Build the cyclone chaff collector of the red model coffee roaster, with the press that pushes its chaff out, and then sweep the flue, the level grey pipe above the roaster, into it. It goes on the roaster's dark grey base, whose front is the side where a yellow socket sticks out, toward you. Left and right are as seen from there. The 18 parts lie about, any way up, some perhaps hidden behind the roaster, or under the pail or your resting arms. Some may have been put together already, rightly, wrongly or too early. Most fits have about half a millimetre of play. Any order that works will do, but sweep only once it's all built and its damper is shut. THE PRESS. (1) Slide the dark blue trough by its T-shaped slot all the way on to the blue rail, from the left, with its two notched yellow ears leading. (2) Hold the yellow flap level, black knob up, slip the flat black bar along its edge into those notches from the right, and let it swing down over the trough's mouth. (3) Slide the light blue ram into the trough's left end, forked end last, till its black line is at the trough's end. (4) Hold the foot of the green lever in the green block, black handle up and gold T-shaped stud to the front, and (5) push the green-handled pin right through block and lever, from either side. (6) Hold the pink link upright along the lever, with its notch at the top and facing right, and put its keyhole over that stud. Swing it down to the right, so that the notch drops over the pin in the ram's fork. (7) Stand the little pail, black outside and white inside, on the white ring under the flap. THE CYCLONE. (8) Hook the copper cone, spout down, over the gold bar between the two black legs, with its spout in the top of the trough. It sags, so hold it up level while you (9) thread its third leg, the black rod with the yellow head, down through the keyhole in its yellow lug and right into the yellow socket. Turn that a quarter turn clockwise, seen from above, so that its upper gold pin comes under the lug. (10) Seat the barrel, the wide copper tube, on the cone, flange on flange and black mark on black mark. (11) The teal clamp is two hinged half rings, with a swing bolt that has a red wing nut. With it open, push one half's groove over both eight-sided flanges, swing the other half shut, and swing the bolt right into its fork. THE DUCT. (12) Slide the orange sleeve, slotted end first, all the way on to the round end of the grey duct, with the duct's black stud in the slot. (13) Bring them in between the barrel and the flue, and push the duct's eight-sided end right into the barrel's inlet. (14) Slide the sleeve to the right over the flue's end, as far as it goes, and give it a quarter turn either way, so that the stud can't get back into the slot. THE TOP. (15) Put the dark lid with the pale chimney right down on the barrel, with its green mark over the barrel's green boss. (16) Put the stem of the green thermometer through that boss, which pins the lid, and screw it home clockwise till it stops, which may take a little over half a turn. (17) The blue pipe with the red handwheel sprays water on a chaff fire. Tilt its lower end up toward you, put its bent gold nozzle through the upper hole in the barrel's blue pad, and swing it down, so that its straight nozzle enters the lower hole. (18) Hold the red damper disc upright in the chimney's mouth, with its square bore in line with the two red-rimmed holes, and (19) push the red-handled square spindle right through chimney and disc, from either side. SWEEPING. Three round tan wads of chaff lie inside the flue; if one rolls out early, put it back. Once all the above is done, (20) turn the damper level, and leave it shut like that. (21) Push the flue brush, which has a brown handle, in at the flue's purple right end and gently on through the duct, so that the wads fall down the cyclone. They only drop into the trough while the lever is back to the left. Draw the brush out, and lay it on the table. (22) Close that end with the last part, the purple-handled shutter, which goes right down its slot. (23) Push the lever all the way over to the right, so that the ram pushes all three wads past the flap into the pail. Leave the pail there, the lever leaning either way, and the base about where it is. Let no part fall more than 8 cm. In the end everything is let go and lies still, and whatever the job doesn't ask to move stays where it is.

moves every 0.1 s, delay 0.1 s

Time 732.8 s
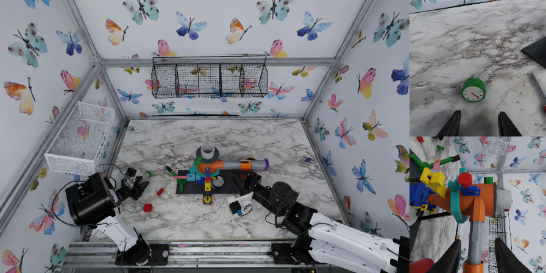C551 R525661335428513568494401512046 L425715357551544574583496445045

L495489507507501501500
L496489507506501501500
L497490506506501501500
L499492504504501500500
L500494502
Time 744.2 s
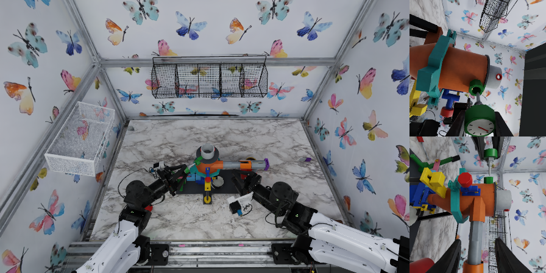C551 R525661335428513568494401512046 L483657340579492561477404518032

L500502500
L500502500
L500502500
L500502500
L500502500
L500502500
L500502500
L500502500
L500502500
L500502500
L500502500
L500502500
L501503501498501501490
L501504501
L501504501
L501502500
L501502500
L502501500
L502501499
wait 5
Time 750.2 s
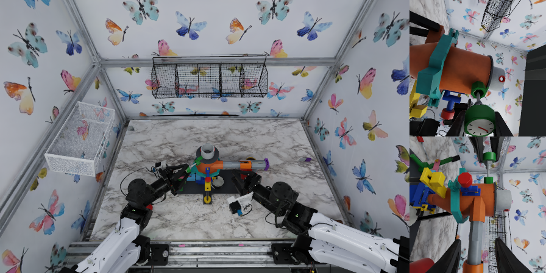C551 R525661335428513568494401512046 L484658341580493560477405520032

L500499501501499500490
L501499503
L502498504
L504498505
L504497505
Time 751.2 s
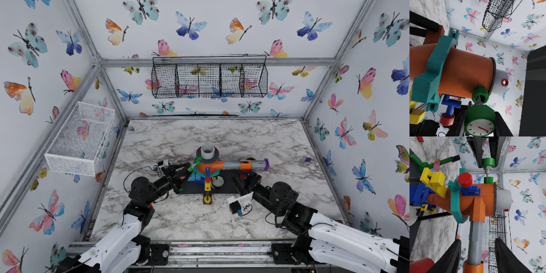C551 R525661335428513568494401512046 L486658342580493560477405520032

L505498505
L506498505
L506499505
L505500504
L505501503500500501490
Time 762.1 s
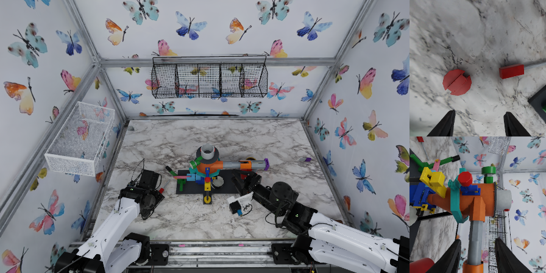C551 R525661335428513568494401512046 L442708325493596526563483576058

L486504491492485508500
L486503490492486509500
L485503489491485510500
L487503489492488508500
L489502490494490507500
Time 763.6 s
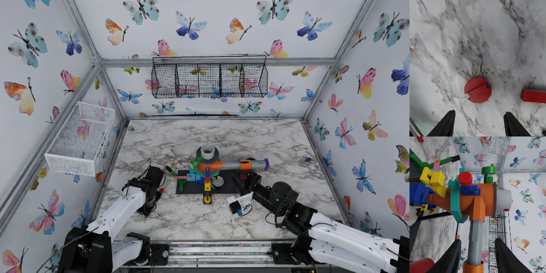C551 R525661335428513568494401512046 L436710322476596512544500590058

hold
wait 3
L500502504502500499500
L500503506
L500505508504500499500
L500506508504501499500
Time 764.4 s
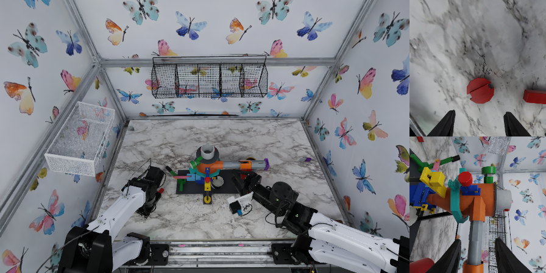C551 R525661335428513568494401512046 L436710322476596512543500590058

L499509506
L497512503
L496513500
L496514498
L496514498499502500500
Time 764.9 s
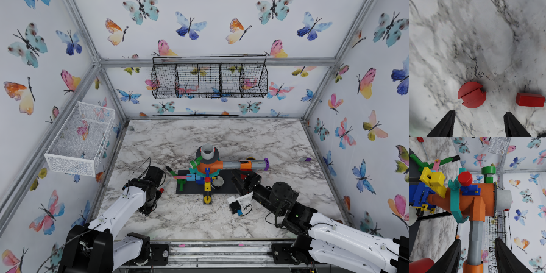C551 R525661335428513568494401512046 L436711325477596515544496590058

L496513497
L496513497
L497514497498501500500
L496516496
L497514496
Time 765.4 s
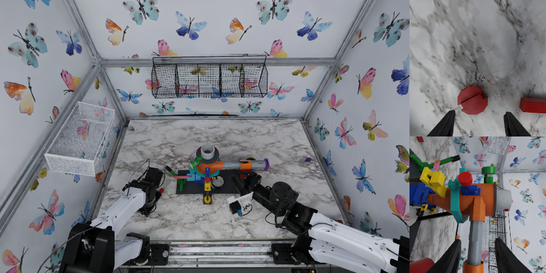C551 R525661335428513568494401512046 L436714325477596515544496590058

L497514496
L497514497498501500500
L497513497
L497512495
L497511495498501500500
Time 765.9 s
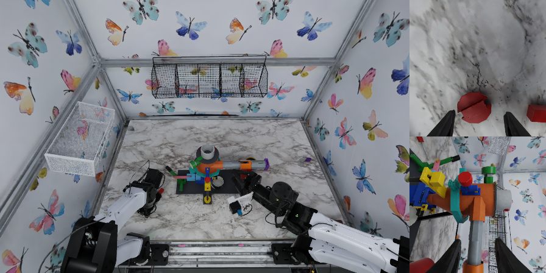C551 R525661335428513568494401512046 L435716325477596514544498590058

L497510494
L497509495
L498508495
L498508494
L498507494
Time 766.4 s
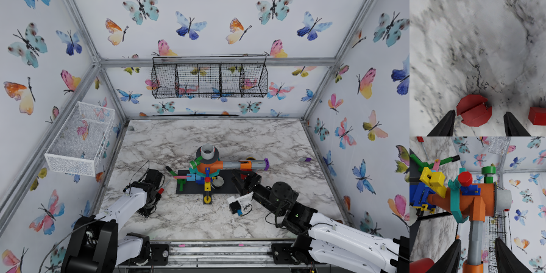C551 R525661335428513568494401512046 L435717325477596514545498589058

L498507494
L498506496
L499503498
hold
hold
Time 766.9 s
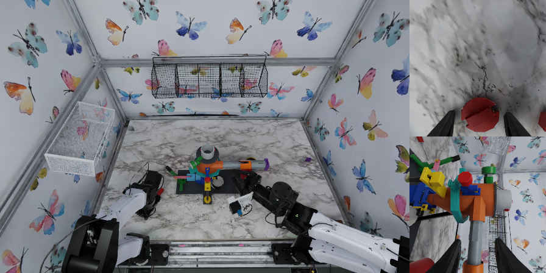C551 R525661335428513568494401512046 L434719323476596512545500589058

hold
L501501499499500499473
L501500499499500499473
L501500500500500499486
L501500500500500499491
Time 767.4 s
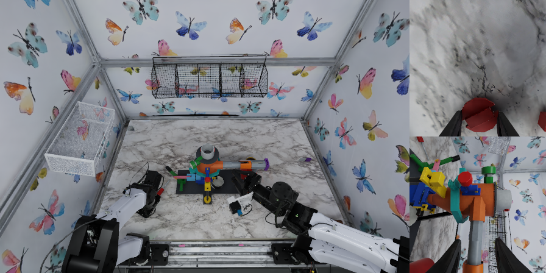C551 R525661335428513568494401512046 L434719323476596513545499589041

L501500500500500499491
L501500500500500499491
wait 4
R501505499492502500495 L499491490495500500490
R503509498483505499495 L498482481491499501490
R503503498477507503492 L498473484493500502490
R502493497475508508492 L498466492497501503490
R502490497475509511492 L503460499504507506490
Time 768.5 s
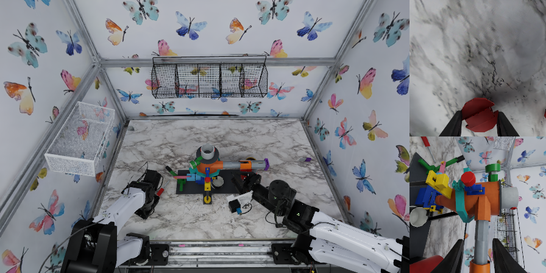C551 R525661334430521568496403525038 L433715320476597508545504589041

R502490496474509512492 L507456502508512509490
R503495497479507509494 L506464502508511509490
R502494497480507509500 L506462504510510510490
R501494497479507509500 L507461506511510510490
R500493497482506508500 L507463507511509509490
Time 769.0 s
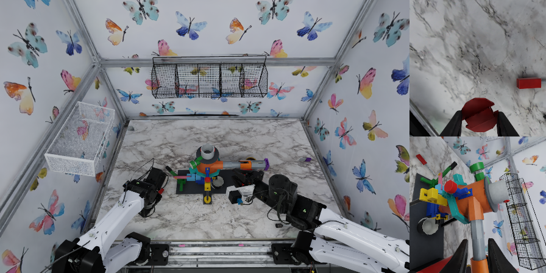C551 R525656334432528568512413548028 L438703321472594520559500581041

R500491497481507509500 L509460509513510508490
R500492497480507510500 L510458509514511509490
R500494497482506508500 L509462508513510508490
R500491497482506509500 L510459510515510507490
R499491496480506510500 L511457510516510507490
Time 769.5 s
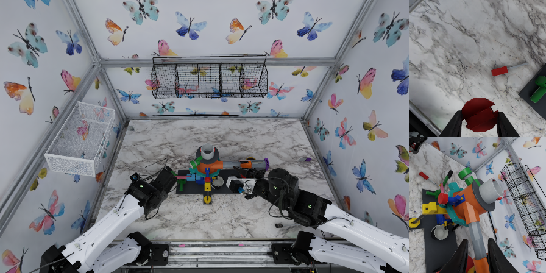C551 R524651333433533566526427563028 L444690324471588538573495568041

R499492496482505509500 L510461509514509506490
R499490496481506509500 L513458511515510506490
R499491495479506510500 L514457511516511506490
R498492496482505509500 L512462509515509505490
R498491495481505510500 L514460510516510505490
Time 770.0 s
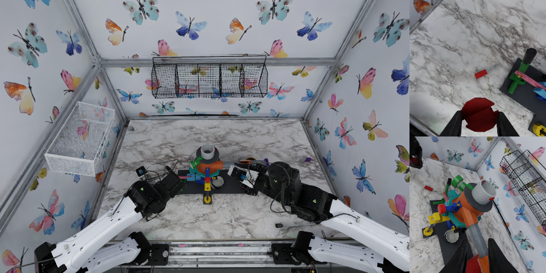C551 R524645333434538565540445573028 L451678327474580555584491553041

R499491495479505510500 L516458510517512505490
R498492495482504508500 L514462509515510504490
R499490495481504510500 L516460510516511504490
R500491495479505511500 L519458511517513504490
R500493496482505508500 L518463510515511503490
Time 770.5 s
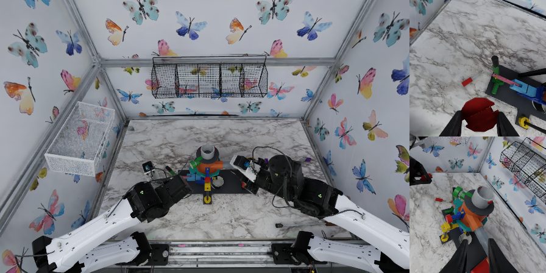C551 R523640332432543560551469580028 L459667329482569570593489535041

R499490496481505509500 L521460511517512502490
R498489495478506510500 L524457511518513501490
R499493496482504508500 L520462509516511500490
R499491496481505510500 L523459509517512499490
R500492495478505510500 L525456509519514499490
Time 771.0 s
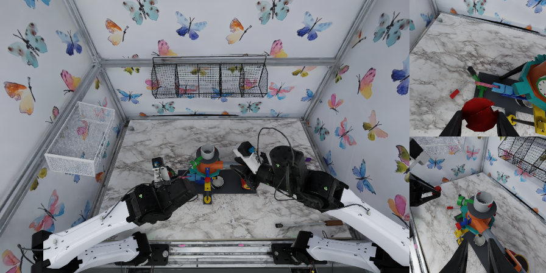C551 R522635331431545556559490580028 L466659332492559580598489518041

R498484497476507513500 L531451508521517499490
R498479498476508515500 L532448508522519499490
R498482499481507513500 L532449507522519500490
R499486502487506511500 L532452507522520501490
R499493501491504506500 L531457505522521503490
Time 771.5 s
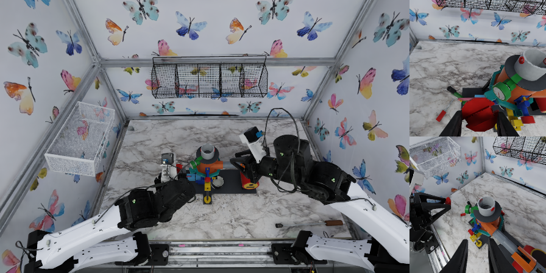C551 R521627332428545552565518574028 L477647334511543590599491492041

R499498501494502503500 L531461504522521504490
R499499500497501502500 L532462502521523504490
L533463501521523505490
L533465499521524505490
L532467499522524505490
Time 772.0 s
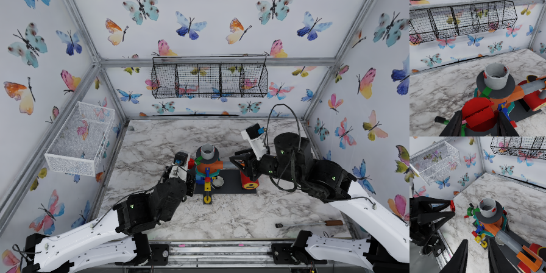C551 R521626332427545552566525571028 L487640335532527591594507466041

L531469498522524504490
L531468497523524504490
L532468496523525503490
L532468494523525503490
L532472495523525504490
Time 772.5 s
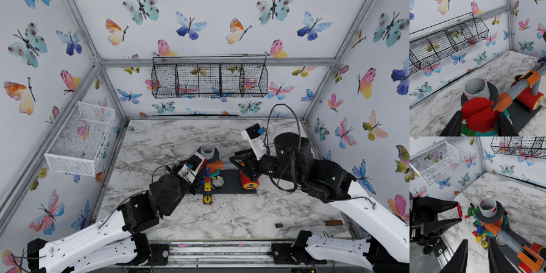C551 R521626332427545552566526571028 L496638336552516584579528446041

L533477496523525506490
L530481497522523506490
L526482497520521505490
L521481495517517502490
L518479495515515500490
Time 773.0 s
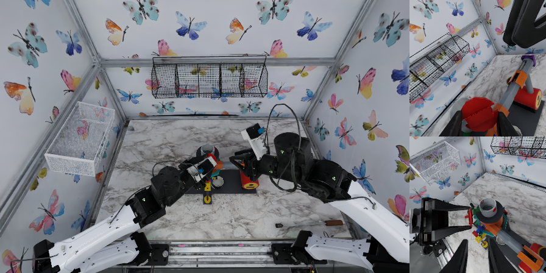C551 R521626332427545552566526571028 L505638338569512572559548435041

L516479495514513499490
L515480497513512499490
L514480497512511498490
L512479497511510497490
L508478497510507496490
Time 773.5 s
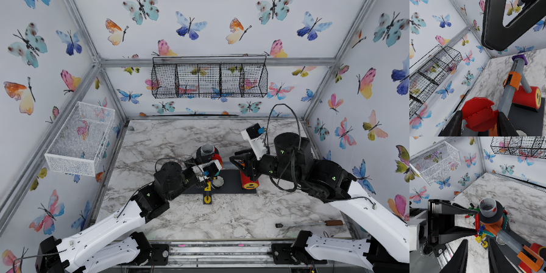C551 R521626332427545552566526571028 L510640339577511563547558433041

L505477498509504495490
L504477497507503494490
L503477498506502494490
L503478498506502494490
L503478498506502494490
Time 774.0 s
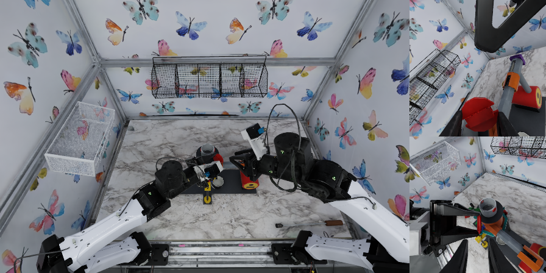C551 R521626332427545552566526571028 L511640339578511561544561433041

L502477498506502494490
L502479498505502494490
L501482498504501495490
L501486499503501496490
L500490499502500497490
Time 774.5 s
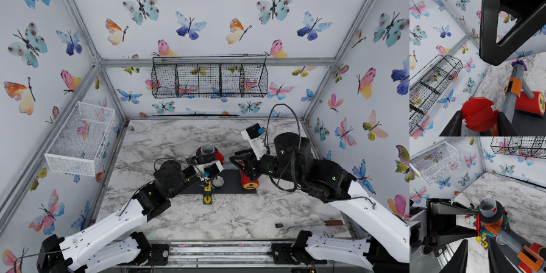C551 R521626332427545552566526571028 L511636339580506560545561435041

L500495499
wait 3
R497499503
R494499506502501500500
R490500507
R487501508
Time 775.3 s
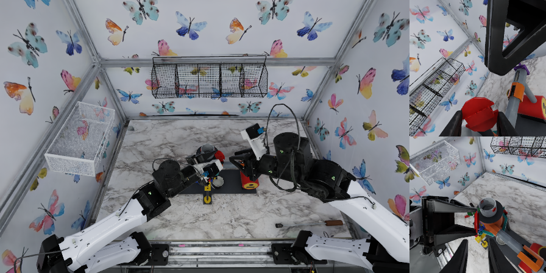C551 R520627333428546551566526570028 L512634339580503560546562436041

R486500509
R485499508
R485500507502500501500
R486501507
R488501506
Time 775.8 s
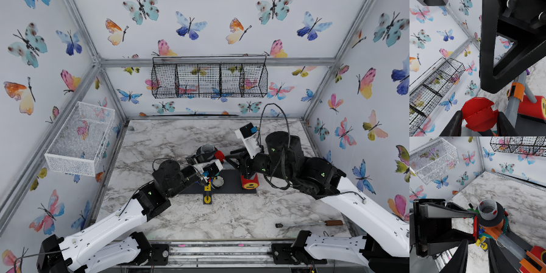C551 R517629335428547552567525570028 L512634339580503560546561436041

R489500506
R489501506
R488503506
R489505506501500500500
R490506505
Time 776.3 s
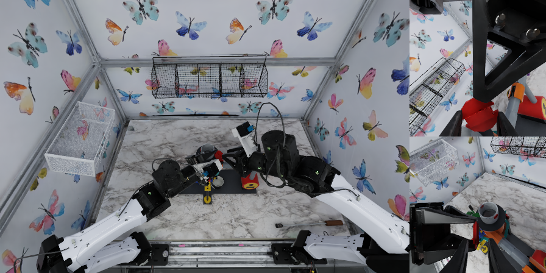C551 R515629336428546552567525570028 L511634339580503560546561436041

R491505504
R493503503
R494503502
R494502502
R494502502
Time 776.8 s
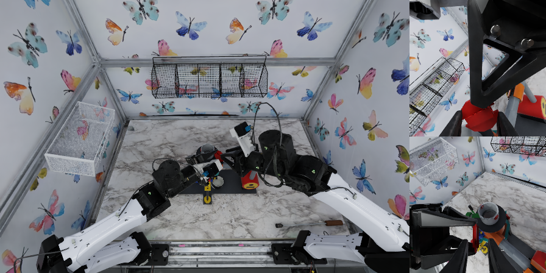C551 R514630337428546552567525570028 L511634339580503560546561436041

R495503502
R497504501
R498503500
hold
hold
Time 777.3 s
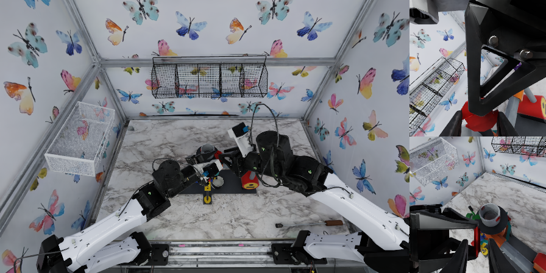C551 R513631337428546552567524570028 L511634339580503560546561436041

R500500500500500499473
R500500500500500499473
R501500500500500499491
hold
hold
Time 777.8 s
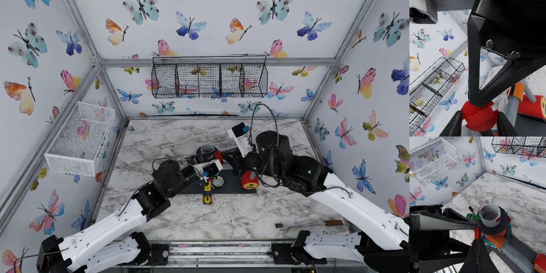C551 R513631337428546552567524571002 L511634339580503560546561436041

hold
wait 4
L500500501500500501514
L500500500500500501511
L500499500500501501507
R500498499
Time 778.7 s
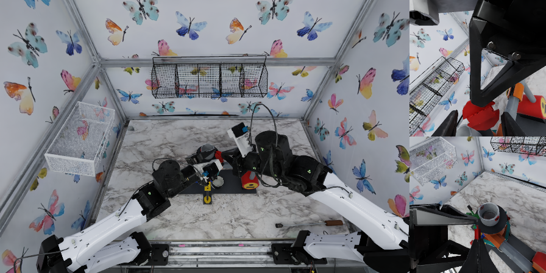C551 R513631338429547553568524570002 L511634339580503560546561435052

R499496499
R499496499
R499496499
R499497499
R499498499
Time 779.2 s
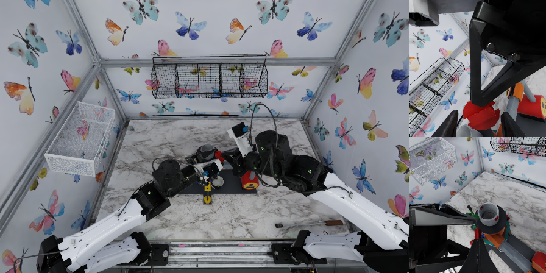C551 R513631338429547553568523570002 L511634338580504560545561435051

R499498499
R499498500
hold
R499498500
R499498500
R499498500
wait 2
L493506493498500501500
